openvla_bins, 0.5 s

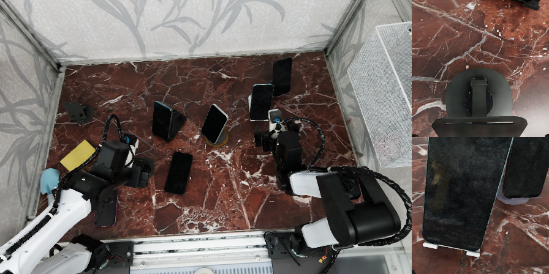R 228 -42 869, -3 -69 73, 97 -18 -14, 91. L -228 100 813, 13 -7 99, 98 19 -11, 90. Camera 864, -2 -39 -92

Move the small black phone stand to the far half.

128 128 128 128 128 128 255 128 128 134 128 127 127 255
